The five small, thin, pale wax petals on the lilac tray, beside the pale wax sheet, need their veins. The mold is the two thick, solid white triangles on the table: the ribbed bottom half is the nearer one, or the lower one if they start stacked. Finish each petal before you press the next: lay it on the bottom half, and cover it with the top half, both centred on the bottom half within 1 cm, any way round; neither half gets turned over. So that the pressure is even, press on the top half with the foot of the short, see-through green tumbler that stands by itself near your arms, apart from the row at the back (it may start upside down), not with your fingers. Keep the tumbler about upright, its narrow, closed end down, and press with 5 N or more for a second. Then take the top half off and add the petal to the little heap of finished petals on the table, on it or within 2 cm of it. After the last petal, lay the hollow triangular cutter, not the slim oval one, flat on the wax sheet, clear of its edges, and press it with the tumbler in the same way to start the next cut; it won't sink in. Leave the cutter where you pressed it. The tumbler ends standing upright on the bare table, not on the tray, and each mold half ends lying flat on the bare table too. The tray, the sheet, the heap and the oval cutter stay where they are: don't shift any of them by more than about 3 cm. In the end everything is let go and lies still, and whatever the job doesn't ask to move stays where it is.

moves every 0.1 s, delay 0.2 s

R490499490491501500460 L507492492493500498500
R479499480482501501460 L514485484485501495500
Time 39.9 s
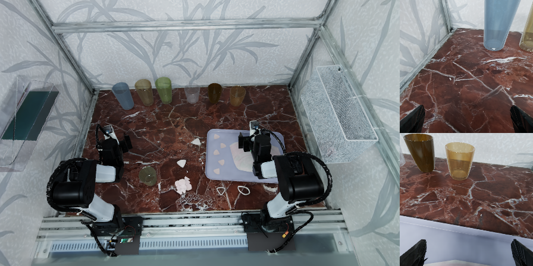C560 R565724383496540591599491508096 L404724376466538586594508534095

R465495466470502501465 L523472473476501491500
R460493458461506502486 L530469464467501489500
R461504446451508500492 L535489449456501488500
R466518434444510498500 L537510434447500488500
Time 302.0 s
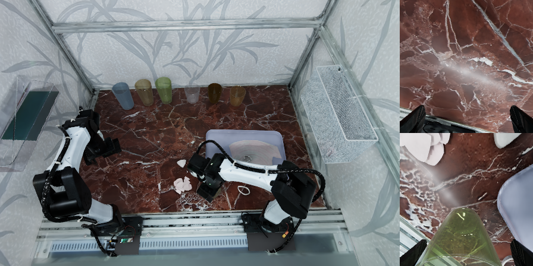C560 R517731317497600501558501581094 L408715344501600499590500544094

R500497500
R501487500
R501477499
R500469499499499498500
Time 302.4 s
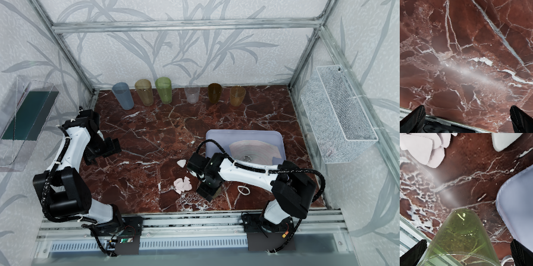C560 R517730318498600501558501581094 L408715344501600499590500544094

R502466498497499496500
R506476496499499499500
R510487494502500502500
R513494491506499507500
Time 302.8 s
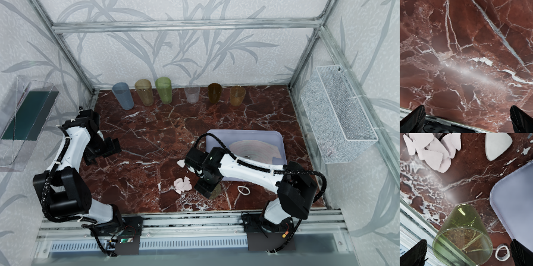C560 R514720319496600501558501581094 L408715344501600499590500544094

R512495492509499512500
R510494493512500516500
R506493495513500518500
R518491487509500513500
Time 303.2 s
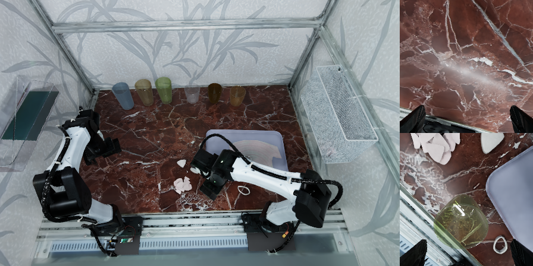C560 R520717316487599508558501581094 L408715344501600499590500544094

R531490480506500508500
R536492477503500503500
R539497476
R527504483498500496500
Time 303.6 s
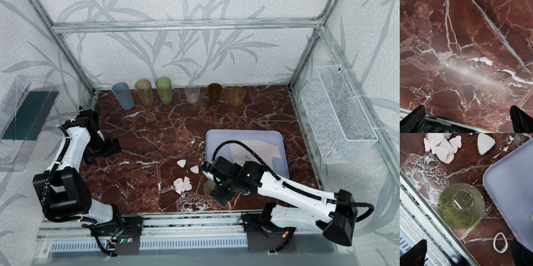C560 R529710310473595517558502581094 L408715344501600499590500544094

R516508490497500495500
R507510495498500496500
R502509498
R500508499
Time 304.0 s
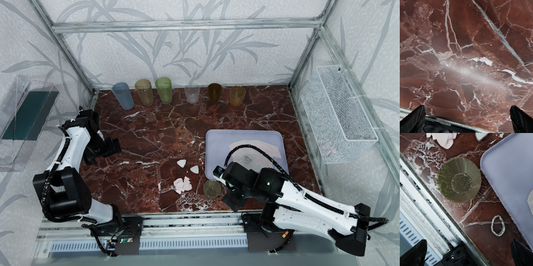C560 R535710307475595517558501581094 L408715344501600499590500544094

R500508499
R499505500
R498502501
R497500502
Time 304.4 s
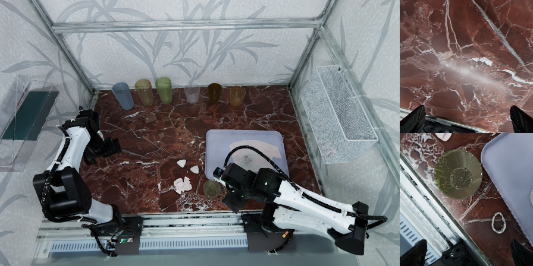C560 R535712307478596515558501581094 L408715344501600499590500544094

R497500502
R498500501
hold
hold
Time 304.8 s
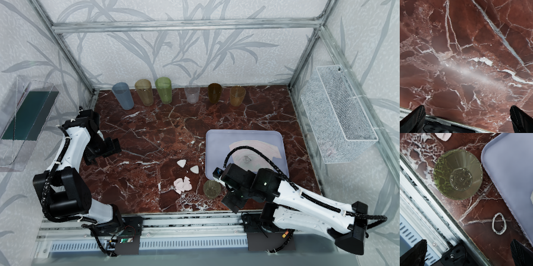C560 R535712307477596516558501581094 L408715344501600499590500544094

hold
hold
hold
hold
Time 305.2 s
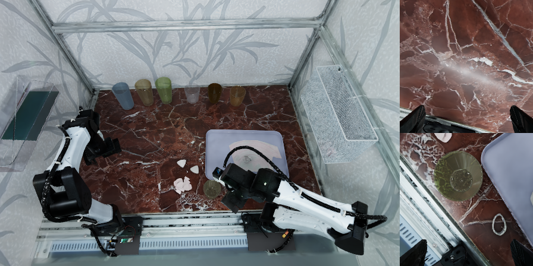C560 R535712307476596516558501581094 L408715344501600499590500544094

hold
hold
hold
hold
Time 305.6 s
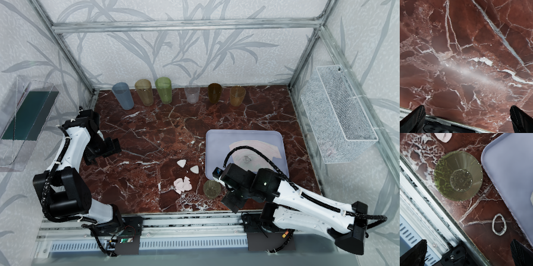C560 R535712307476596516558501581094 L408715344501600499590500544094

hold
hold
hold
hold
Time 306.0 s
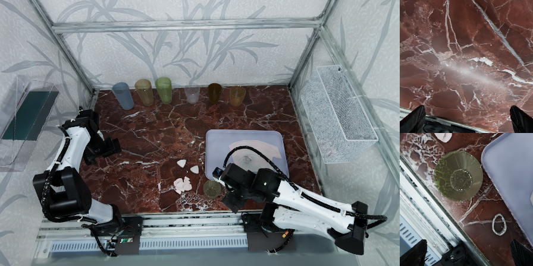C560 R535712307476596516558501581094 L408715344501600499590500544094

done
